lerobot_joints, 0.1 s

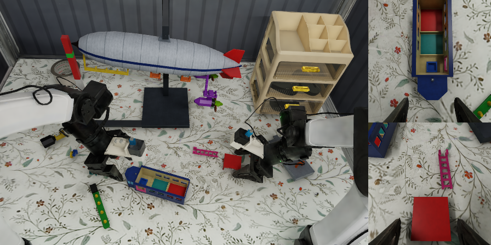R joints -4 95 40 -25 -44 -76, 273 -199 26, 16 70 -70, 97 -22 -1, 70. L joints -23 98 61 -50 30 85, 243 113 59, -16 -48 -86, -95 32 -1, 58. Camera -122 2 696, 63 -6 -78, -4 -100 5
{"right_j1.pos": -3.7, "right_j2.pos": 94.9, "right_j3.pos": 40.4, "right_j4.pos": -25.2, "right_j5.pos": -44.5, "right_j6.pos": -75.8, "right_grip.pos": 79, "left_j1.pos": -22.7, "left_j2.pos": 97.7, "left_j3.pos": 60.8, "left_j4.pos": -50.1, "left_j5.pos": 30.0, "left_j6.pos": 85.3, "left_grip.pos": 66}

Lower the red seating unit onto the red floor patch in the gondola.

{"right_j1.pos": -3.7, "right_j2.pos": 94.7, "right_j3.pos": 40.3, "right_j4.pos": -25.0, "right_j5.pos": -43.9, "right_j6.pos": -75.9, "right_grip.pos": 78, "left_j1.pos": -22.7, "left_j2.pos": 97.7, "left_j3.pos": 60.8, "left_j4.pos": -50.1, "left_j5.pos": 30.0, "left_j6.pos": 85.3, "left_grip.pos": 66}
